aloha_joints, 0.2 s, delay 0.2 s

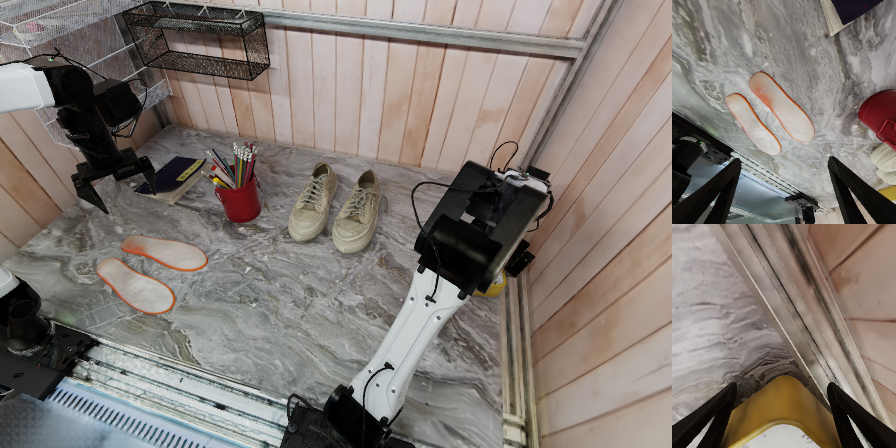R joints -25 130 101 -48 0 7, 439 -514 21, 18 -9 -98, -53 -84 -2, 93. L joints -9 94 81 -80 5 -62, 274 250 153, -6 -7 -100, 80 -60 -1, 92. Camera -103 -319 636, 65 20 -73, 29 -96 0
[-0.150, 1.638, 1.419, -1.393, 0.093, -1.078, 0.99, -0.436, 2.276, 1.770, -0.842, 0.002, 0.118, 1.00]

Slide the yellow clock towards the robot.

[-0.150, 1.638, 1.419, -1.393, 0.093, -1.078, 1.00, -0.494, 2.093, 1.516, -0.862, 0.043, 0.417, 1.00]
